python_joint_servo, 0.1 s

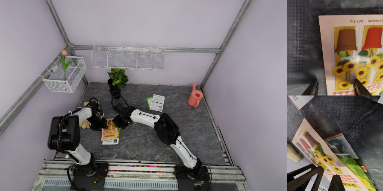R joints 56 136 111 -36 -18 90, 275 197 40, 0 54 -84, -49 -73 -47, 0. L joints 5 94 51 -47 12 -2, 260 291 20, 1 -20 -98, 13 -97 20, 49. Camera -127 2 867, 65 0 -76, 2 -100 2
right.servo_j([0.981, 2.379, 1.930, -0.635, -0.315, 1.562])
right.gripper.move(0.000)
left.servo_j([0.093, 1.641, 0.895, -0.825, 0.202, -0.035])
left.gripper.move(0.049)

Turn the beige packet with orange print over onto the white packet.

right.servo_j([0.980, 2.426, 1.931, -0.630, -0.316, 1.562])
left.servo_j([0.092, 1.641, 0.875, -0.798, 0.184, -0.055])
